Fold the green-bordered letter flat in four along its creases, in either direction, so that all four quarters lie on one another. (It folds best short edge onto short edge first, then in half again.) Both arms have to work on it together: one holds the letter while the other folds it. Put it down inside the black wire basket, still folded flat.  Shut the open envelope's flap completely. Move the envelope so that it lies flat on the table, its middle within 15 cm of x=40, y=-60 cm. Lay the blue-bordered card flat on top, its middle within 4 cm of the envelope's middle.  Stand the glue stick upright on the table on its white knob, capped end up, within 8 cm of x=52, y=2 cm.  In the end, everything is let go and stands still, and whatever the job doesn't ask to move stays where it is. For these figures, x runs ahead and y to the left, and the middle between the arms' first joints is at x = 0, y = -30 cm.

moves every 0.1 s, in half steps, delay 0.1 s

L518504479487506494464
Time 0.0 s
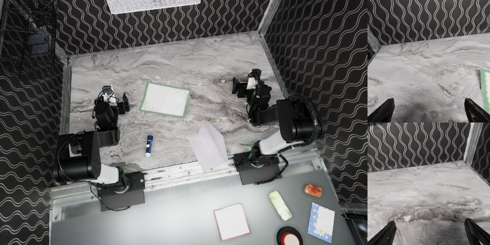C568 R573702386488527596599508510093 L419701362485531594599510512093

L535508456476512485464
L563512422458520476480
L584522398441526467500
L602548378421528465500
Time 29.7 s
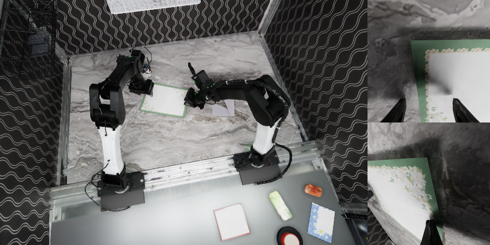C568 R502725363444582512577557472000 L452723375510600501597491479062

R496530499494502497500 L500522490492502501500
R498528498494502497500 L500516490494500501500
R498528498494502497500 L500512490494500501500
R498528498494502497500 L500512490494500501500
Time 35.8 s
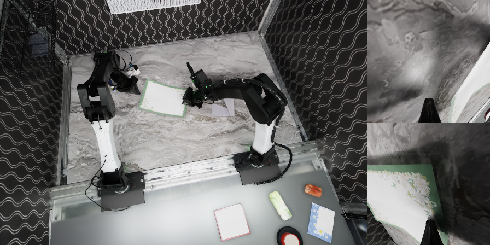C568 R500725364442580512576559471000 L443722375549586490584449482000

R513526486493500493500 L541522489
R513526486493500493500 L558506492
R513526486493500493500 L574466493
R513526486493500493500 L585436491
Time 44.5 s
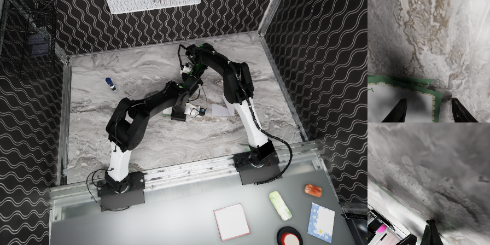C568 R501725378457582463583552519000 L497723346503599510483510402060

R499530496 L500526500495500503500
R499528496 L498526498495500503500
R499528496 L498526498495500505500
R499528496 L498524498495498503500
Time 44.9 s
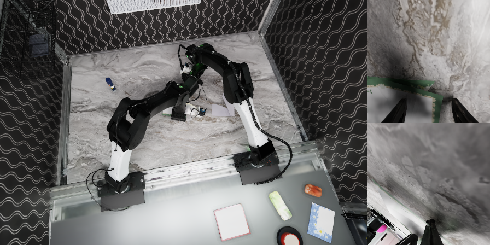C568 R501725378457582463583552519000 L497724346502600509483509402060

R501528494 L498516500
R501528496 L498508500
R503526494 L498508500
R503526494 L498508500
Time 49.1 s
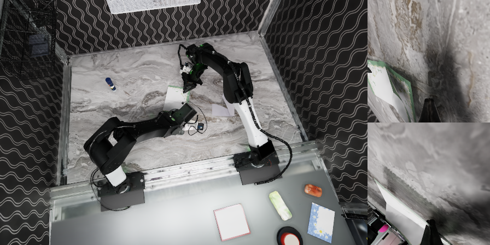C568 R500725379455581463582554518000 L496722338508587548485549414000

R506526489497498493500
R506526489497498493500
R506526489497498493500 L502512509
R508526489497498493500 L503522519
R508526489497498493500 L507520538
R506526489497498493500 L510520555
R506526489497498493500 L515492562
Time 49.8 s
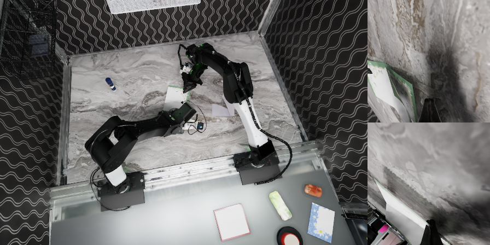C568 R500725379455581463582554518000 L495724341507587548484549414000

R506526489497498493500 L525462562
R506526489497498493500 L523444551
R506526489497498493500 L517448542494504501500
R508526489497498493500 L510460543491502504500
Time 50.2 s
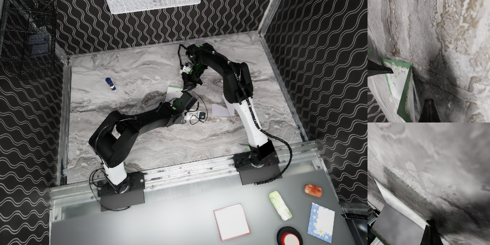C568 R500725379455581463582554518000 L498714352509585552486553416000

R506526489497498493500 L507470548489502506500
R508520489497498493500 L510488559489502506500
R506512489497498493500 L509504563487502506500
R513504494498498489500 L509522563487504506500
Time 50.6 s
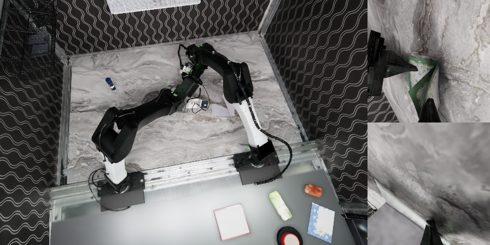C568 R500725379455581463582554518000 L500708362508585552487553416000

R520498500500498488500 L511534561489504504500
R546492517508498481500 L513544551481504505500
R571488531515498474500 L514548545475504504500
R589472547520498471500 L514552537467504504500
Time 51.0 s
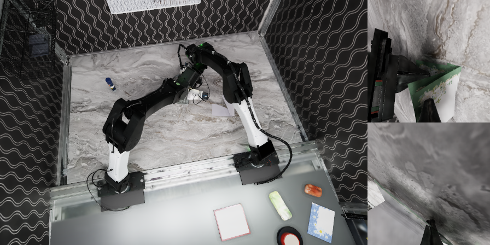C568 R501725380457582463583552519000 L502711373507587548486549414000

R602456555522498467500 L508556524462504505500
R595432550519500473500 L504562511460504507500
R575416532514498478500 L500568498458504507500
R550432507507496485500 L498566487460504507500
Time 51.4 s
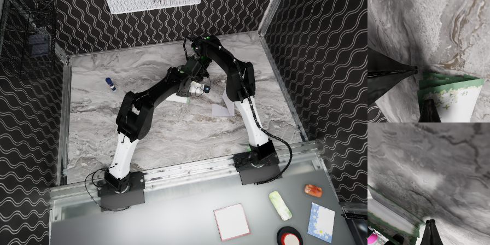C568 R513719390466590474589540522000 L503717380506592538485538409000

R534456494502496488500 L495562483462502505500
R525478484498496489500 L494556479471502505500
R521480488498496491500 L496552477477502504500
R518480491499496494500 L496540479483502503500
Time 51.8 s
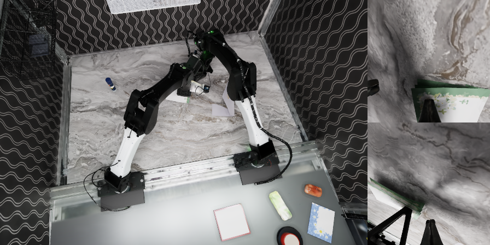C568 R515716390469591474590537523000 L503723380504596528483528405000

R516478493 L499532484486502501500
R513478496 L501528486488500500500
R508480499 L501528486488500500500
R504480503 L501528486488500500500
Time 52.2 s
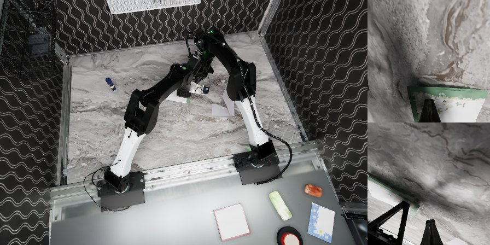C568 R516715388472592472591535524000 L503723379503596527483527405000

R500484502 L501528486488500500500
R499486504 L498526489490500500500
R497486504 L499516494492500501500
R497486504 L499512494
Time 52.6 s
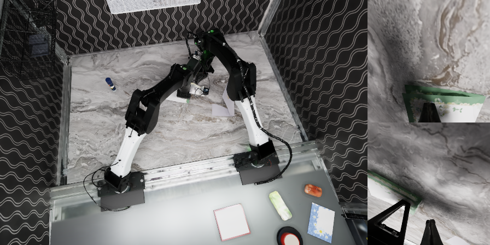C568 R517715388473592472591534524000 L503725378504597524483524404000

R497488504 L499512494
R497488504 L499512494
R499488504 L499512494
R498492502 L499512494
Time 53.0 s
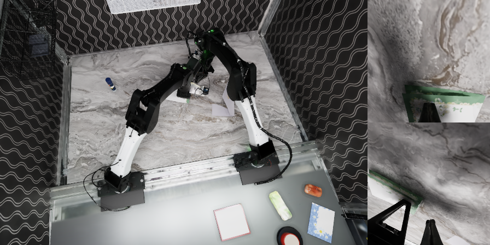C568 R516714388472592473590535525000 L503725378504597523483524404000

R498496500 L499512494
L499512496
R500504500 L499510496
R500506500 L499510496
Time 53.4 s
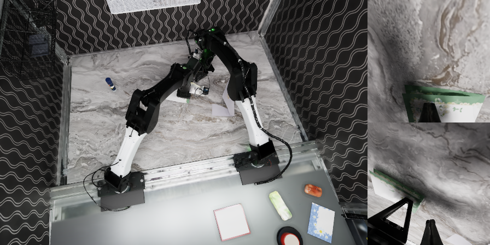C568 R516713389472592473590535525000 L503725378504597523483523404000

R500506500 L499510496
R500506500 L499510494
R500506500 L499510496
R500506500 L499510496
R498506500 L499510496
R500506500 L499510496
R500506500 L499510496
R500506500 L499510494
R500504498 L499488494
R500504498 L499464496
R500504498 L473440479496482497540
R500504498 L447416466495464495540
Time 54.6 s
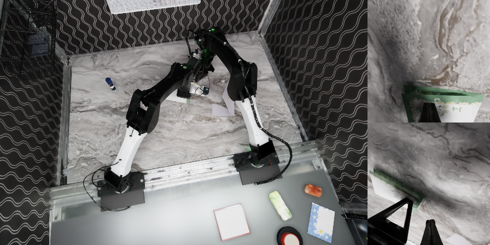C568 R516713389472592473590535525000 L503725378503598521484521404013

R491502494506488503540 L412408445495440493540
R483498493513476506540 L387406430494424491540
R472490489524456511540 L382404434500414488540
R457470490538440517536 L386410444506408487528
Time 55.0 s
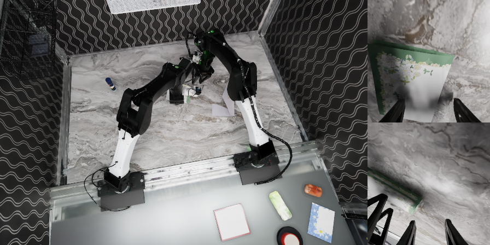C568 R516717387473592471588535531046 L487720366498599510515510402082

R446460494547428521529 L390422445506406487511
R446462496549424521512 L392436444506406489505
R449474501549422519500 L393438442506406489500
R453484500550422517500 L393434442508408491500
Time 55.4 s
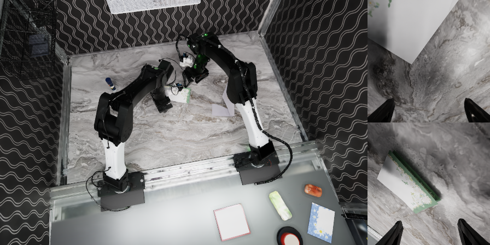C568 R508713383473594479568535565075 L468714355497600504558505418092

R455486500550422515500 L391432441508408491500
R453482502552422516500 L390434437505408493500
R454476508550428515500 L387438430503408494500
R457476510546436515500 L388442424499408496500
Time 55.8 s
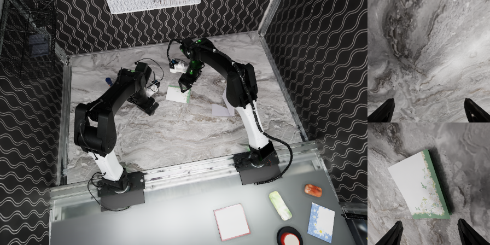C568 R501714380473595486537524590075 L450708346499600502589502454092

R467478512536450513500 L401448429498420498500
R475480512531460510500 L414454435498430500500
R485480514523474506500 L437462446500448500500
R490478512517484505500 L453468455500460502500
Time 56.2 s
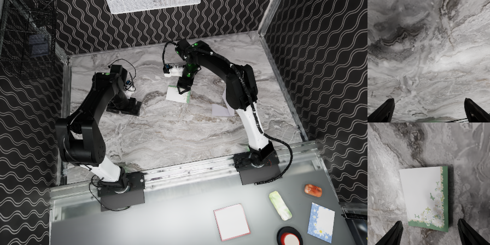C568 R498714380471595491516514598075 L435703337501600498600499491092

R492478511513492505500 L474474467502476502500
R494478509511496504500 L486476477504488503500
R496478509509496504500 L493480482506494503500
R497476508510496502500 L493478484507496505500
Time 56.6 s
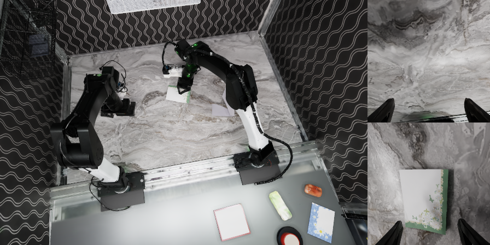C568 R497714380471595492514513598075 L433703335502600496600498500092

R497478508510498502500 L492478486507498505500
R495484505508498501500 L492478486507498505500
R495492503 L492480490507498505500
L493488493503500505500
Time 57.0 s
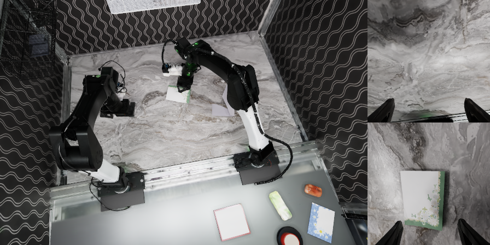C568 R497710381469595496512508599075 L433700334502600499600498501092

R502506500 L494496497
R502506500 L494502499
R502506500 L496502499
R502506500
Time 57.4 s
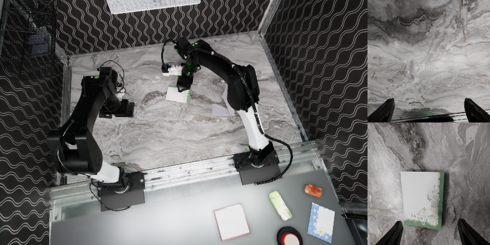C568 R497710381469595496512508599075 L432699333500600499600500501092

R502506500
R500506500
R500506500
R502506500
R502506500
R500506500
R500506498
R500506498
R500506500
R500506500
R500506498
R500506498
R500506500
R494532501492498497500
R485560503489496492500
R487570502487496492500
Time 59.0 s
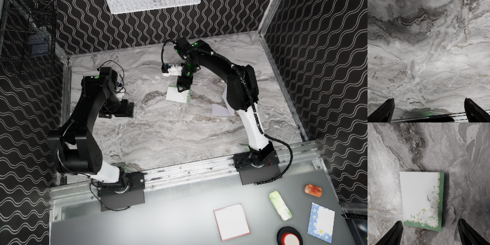C568 R496714382471595495512509599075 L432700333500600499600500501092

R495566493487496492500
R500540488491498494500
R497516493
R494510497498498500500
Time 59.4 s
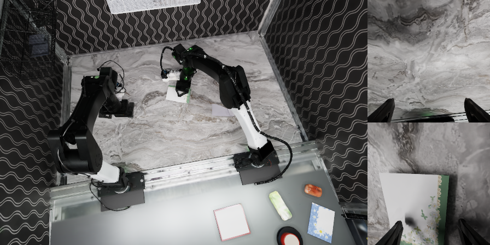C568 R496724382475596489512514598075 L432700333500600499600500501092

R494514497496498499500
R494512497
R495512495
R498512491
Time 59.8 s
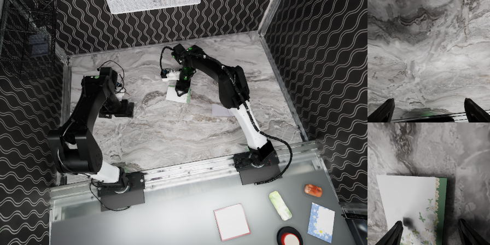C568 R495724382475596489511514598075 L432700333500600499600500501092

R498512491
R499512492
R499512492
R498512491
R499512492
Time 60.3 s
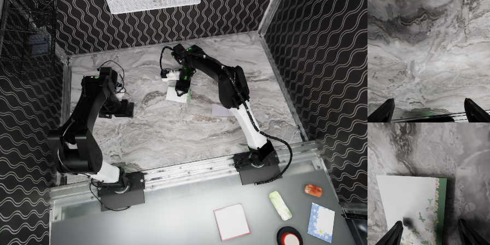C568 R495724382475596489511514598075 L432700333500600499600500501092

R499512492
R496508477
R495506462
R493504440
R489504419
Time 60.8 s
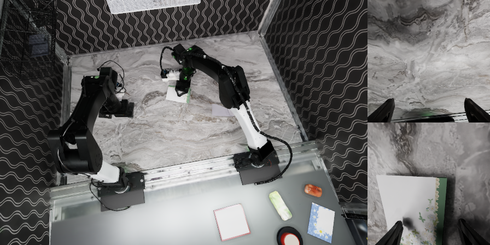C568 R495725382474596491511512599075 L432700333500600499600500501092

R484502401492500497500
R485502394491500496500
R491502397490502498500
R494500399488504498500
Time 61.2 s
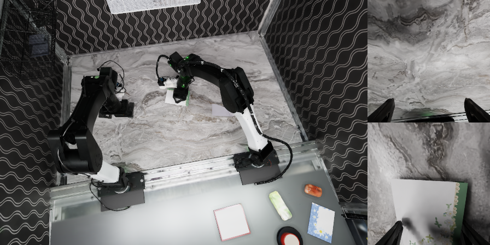C568 R492725370475597493508510599075 L432700333500600499600500501092

R499500408488506498500
R499500414488506498500
R504500436488506498500
R500500500500500500500
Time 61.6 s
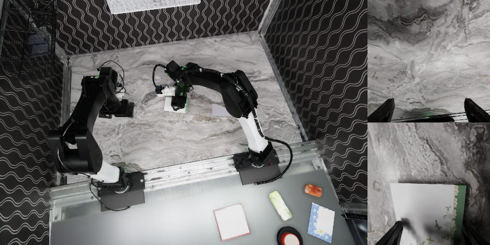C568 R490725362475597492507510599075 L432700333500600499600500501092

R500500500
hold
hold
hold
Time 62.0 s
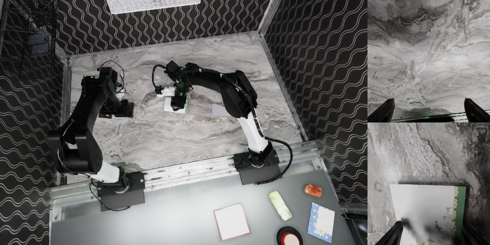C568 R490725362475597493508510599075 L432700333500600499600500501092

R509500485492502499500
R515498474486506497500
R513498462486506497500
R511498451486504497500
R513498452486504497500
R510498455486502497500
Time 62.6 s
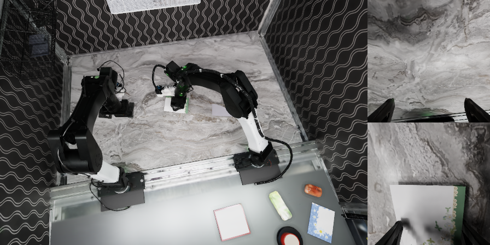C568 R490725362474596493509510599075 L432700333500600499600500501092

R512498459486502497500
R513498462489502496500
R513498462489502496500
R513498462489502496500
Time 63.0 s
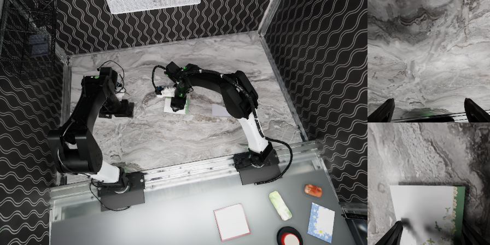C568 R490725361474596493509510599075 L432700333500600499600500501092

R513498464489502496500
R512498468489502496500
R512500478491502496500
R511500486492502497500
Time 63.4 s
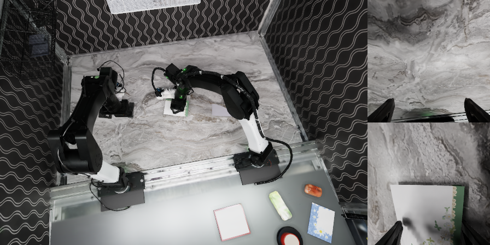C568 R490724358474596490509513599075 L432700333500600499600500501092

R510500492494502497500
R509502494
R509502496
R509502498
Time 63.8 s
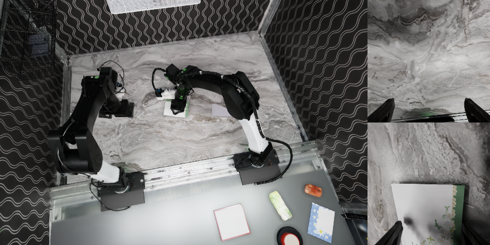C568 R490724357474596489510514598075 L432700333500600499600500501092

R509502498
R509502498
R511480516 L521504508502514500500
R514458535 L540506514504530501500
R532436547499514496500 L571512523508554501500
R535418561506528499500 L594514532510572502500
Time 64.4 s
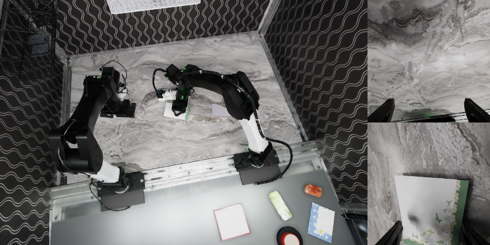C568 R493721354479596482511521597075 L437700334500600500600500490092

R565414555507552495500 L605516536512582502500
R583402544509570494500 L607516540513584505500
R595400538514582492500 L605512546518584503500
R601412537516588491500 L606506554522586502500
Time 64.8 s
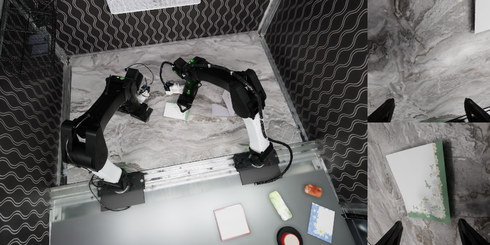C568 R506713354482596480540525588075 L454705336499600501586501450092

R603438539516592489500 L607502558524586500500
R604460542515594486500 L611502559524586500500
R604470542515594486500 L613502557522588502500
R603472545517594487500 L618502556522588502500
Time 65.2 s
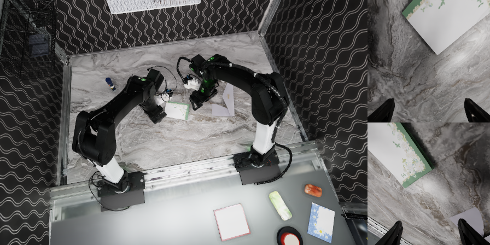C568 R524709352485597483576522561075 L470708341500600507557505418092

R603470545519594485500 L618502556524590500500
R603470545521594486500 L618502554524590500500
R606466544521594486500 L607498550522580500500
R610464543521592484500 L597496546520572500500
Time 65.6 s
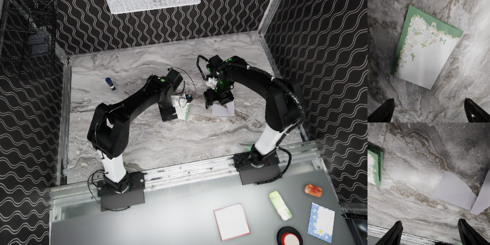C568 R540707350488598486597514520075 L486711347503599512517512402092

R612460543521592484500 L576492538518556499500
R615460537520592481500 L561490532517544497500
R620460534518592481500 L542488524513528496500
R622458531518592479500 L531486520511518496500
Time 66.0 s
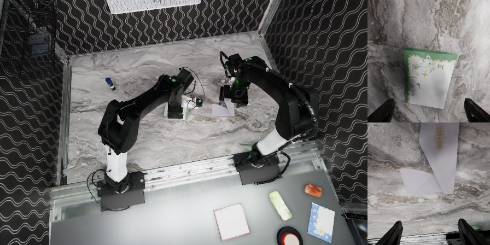C568 R557704350490599489596506474075 L494712350506599515493516401092

R612462531518582479500 L525484517509510496500
R600464529518570479500 L524484515509506496500
R580470529518554481500 L522486514509504496500
R568474531517542483500 L522486514507504495500
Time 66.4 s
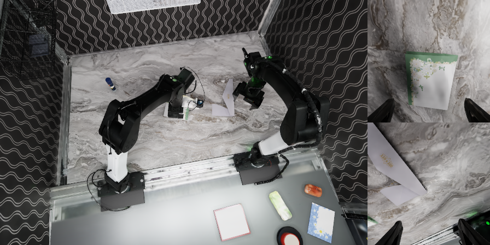C568 R570701349493599490579499439075 L495712351506599516490517402092

R549476533519526485500 L518488511507502495500
R538478536519514485500 L512492510505502497500
R530480538521506488500 L505498505
R527480540523504488500
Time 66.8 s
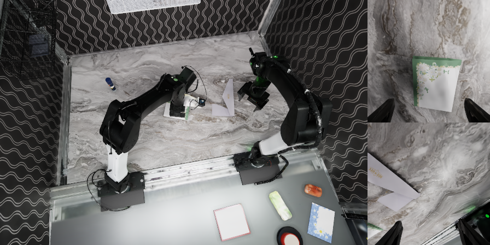C568 R573700348495599489573496432075 L497711352508598519489519403092

R527480542523502488500
R527480542523502488500
R523480541522502490500
R516484535520500493500
